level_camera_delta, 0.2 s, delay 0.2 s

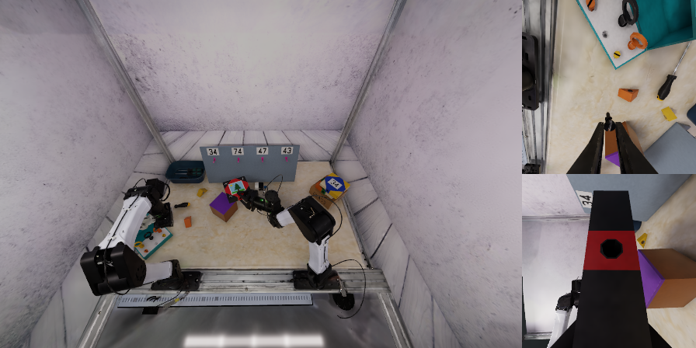R -109 718 485, -91 2 41, 1 100 -4, 30. L -418 734 347, -2 100 4, -38 -4 93, 14. Camera 893, 0 75 66, 100 0 0

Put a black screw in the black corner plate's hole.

R450522441507481497470 L608462511503551502486
